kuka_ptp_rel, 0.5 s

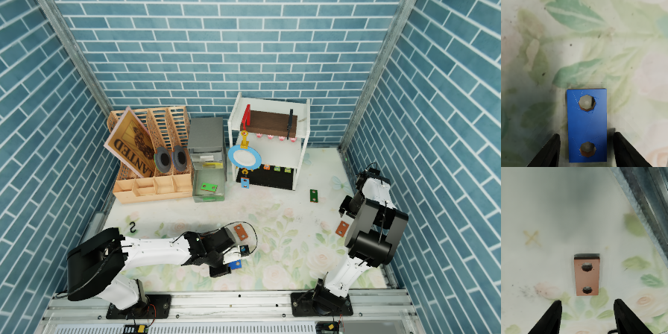R joints -29 102 74 -61 0 9, 283 -462 70, 0 -1 -100, -62 -79 0, 51. L joints -62 91 43 -23 6 15, 130 16 15, 6 -35 -93, -98 -19 1, 51. Camera -128 -60 894, 64 -1 -77, -1 -100 1

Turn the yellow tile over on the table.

R: PTP_REL {A1 -0.18, A2 1.64, A3 -5.74, A4 8.54, A5 -0.26, A6 -0.21}
R: GRIP(51.1)
L: PTP_REL {A1 -0.05, A2 0.00, A3 0.00, A4 -0.01, A5 -0.05, A6 0.00}
L: GRIP(51.2)
